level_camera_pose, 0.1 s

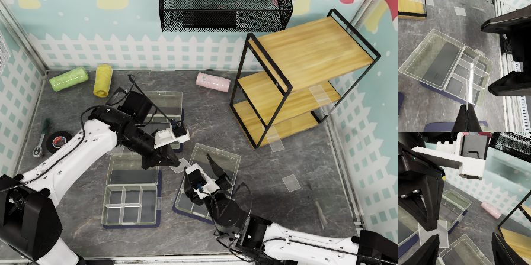R 26 662 257, -40 12 91, 83 -36 42, 64. L -39 692 277, 72 67 -19, 9 -36 -93, 1. Camera 863, 4 88 47, 100 -4 0
R507666314460512591583464542064 L490673319572567481509464407001

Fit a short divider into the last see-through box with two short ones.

R508670315458532585579466552065 L481677313563576487509475404000
